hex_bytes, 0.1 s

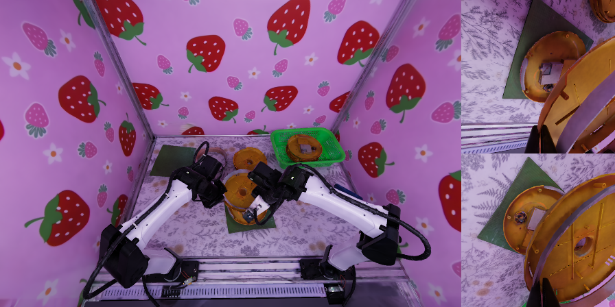R 113 669 321, -21 95 24, -69 -31 65, 3. L -34 699 345, 41 90 15, 77 -43 47, 2. Camera 874, 0 77 64, 100 0 0

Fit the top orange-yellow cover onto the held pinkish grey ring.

8017EE82C800800800FC5800800800800800800FFF
